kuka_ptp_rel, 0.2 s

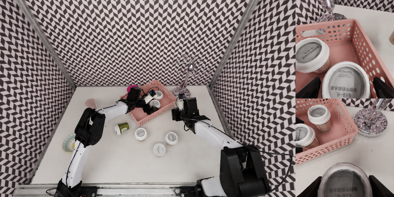R joints 9 86 51 -8 -1 -1, 408 -237 122, 71 12 -69, 17 -99 0, 72. L joints -31 139 105 -3 32 22, 498 -93 77, 32 -81 -50, -93 -36 -1, 82. Camera -44 -55 793, 64 1 -77, 0 -100 -1

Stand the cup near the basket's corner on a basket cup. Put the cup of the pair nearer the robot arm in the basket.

R: PTP_REL {A1 1.49, A2 3.11, A3 11.44, A4 -8.15, A5 -0.14, A6 -0.31}
R: GRIP(69.4)
L: PTP_REL {A1 -1.46, A2 -7.69, A3 -7.82, A4 2.11, A5 -6.47, A6 -5.20}
L: GRIP(81.4)
